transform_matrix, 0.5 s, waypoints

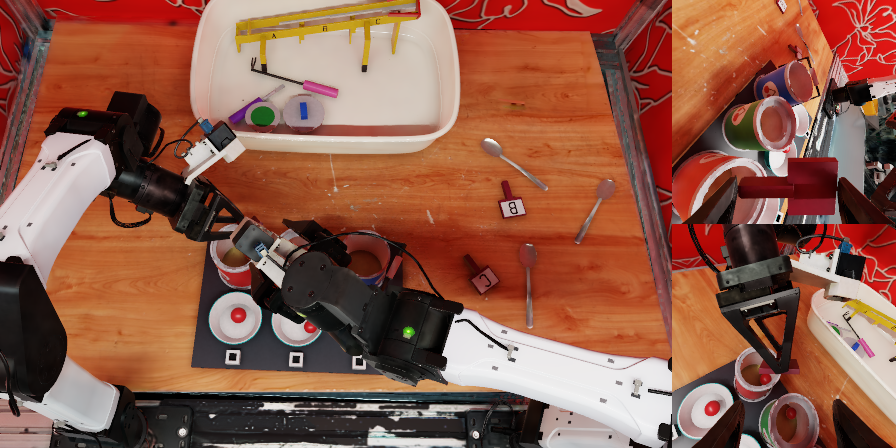R 216 79 213, 65 58 -50, 75 -60 27, 62. L 269 133 163, -15 -82 -54, -58 -37 73, 67. Camera -12 18 860, 38 -3 -93, 1 -100 3
right matrix: 0.142 0.749 0.647 0.216 0.551 -0.603 0.577 0.079 0.822 0.275 -0.498 0.213; gripper: 0.062
left matrix: 0.803 -0.575 -0.154 0.269 -0.425 -0.373 -0.825 0.133 0.417 0.728 -0.544 0.163; gripper: 0.067

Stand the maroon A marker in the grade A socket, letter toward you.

right matrix: 0.143 0.750 0.646 0.217 0.551 -0.602 0.577 0.079 0.822 0.274 -0.500 0.213
left matrix: 0.804 -0.575 -0.150 0.271 -0.404 -0.343 -0.848 0.129 0.436 0.743 -0.508 0.176; gripper: 0.026
